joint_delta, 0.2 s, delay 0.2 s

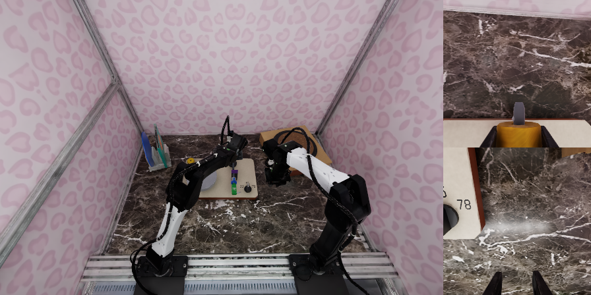R joints 24 102 85 -73 1 25, 300 -171 130, -1 0 -100, -1 -100 0, 27. L joints -36 131 106 -25 -20 -30, 512 4 102, 68 -9 -73, -1 -99 11, 36. Camera -115 61 888, 65 0 -76, -1 -100 -1

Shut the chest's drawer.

R502500503502504502501 L500509510500498496517
